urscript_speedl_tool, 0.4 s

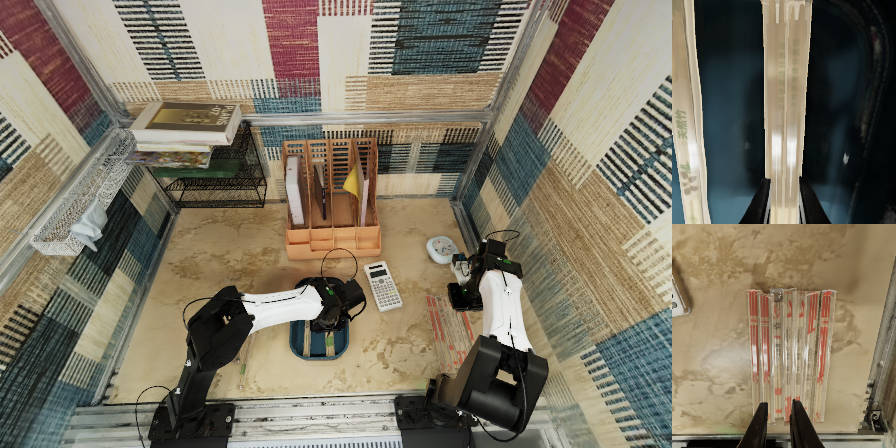R 328 787 355, -1 99 15, 100 1 3, 18. L -32 897 344, -2 98 18, 100 0 9, 18. Camera 915, -1 77 63, 100 1 0

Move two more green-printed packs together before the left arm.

speedl(in_tool([0.000, 0.000, 0.000, 0.00, 0.00, 0.00]), a=5) # right
rq_move(205) # right
speedl(in_tool([0.014, -0.007, -0.101, 0.00, 0.00, 0.00]), a=5) # left
rq_move(255) # left
